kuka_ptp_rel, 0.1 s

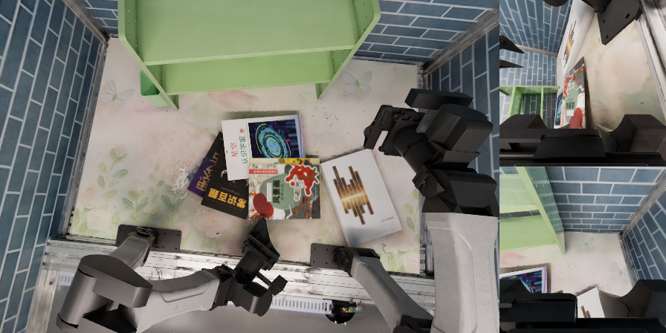R joints 0 73 70 -41 0 0, 336 -305 213, 73 0 -69, 0 -100 0, 73. L joints -102 102 43 7 -55 32, 80 -39 47, 72 -53 -45, -48 9 -87, 51. Camera 144 1 756, 15 1 -99, 9 -100 0

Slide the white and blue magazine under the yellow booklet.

L: PTP_REL {A1 0.00, A2 -0.20, A3 -0.08, A4 0.14, A5 0.11, A6 -0.02}
L: GRIP(50.3)
